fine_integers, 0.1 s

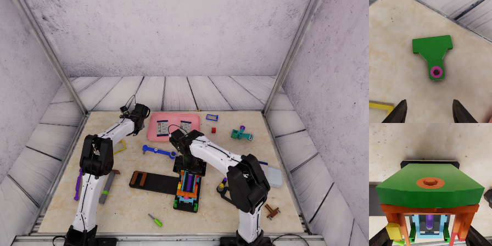R 269 -90 100, 0 -1 -100, -17 -99 1, 82. L 575 238 61, 54 45 -72, 62 -78 -2, 55. Camera -133 -67 892, 66 0 -75, 0 -100 0
26896,-8976,10047,31219,-2651,31,8179,57454,23836,6137,-25396,-8817,-10235,5466

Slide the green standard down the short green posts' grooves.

26898,-8974,10051,31226,-2652,59,7888,58509,23935,4622,-24060,-9735,-10709,5408
